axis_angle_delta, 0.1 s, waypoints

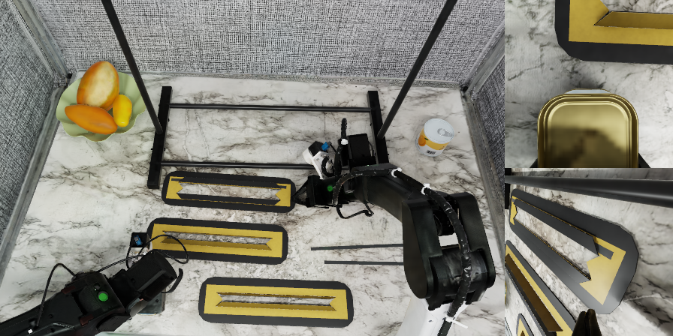R 369 -132 42, 15 70 -70, 23 -71 -66, 0. L 162 187 40, 38 -1 -92, -2 -100 0, 54. Camera -42 -30 893, 50 0 -87, 1 -100 0

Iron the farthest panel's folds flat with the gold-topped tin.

right position: 0.0 0.0 0.0; rotation: -0.72 0.68 -0.11 0.7
left position: 0.8 0.4 0.2; rotation: 0.32 -0.84 0.43 3.1; gripper: 4.3
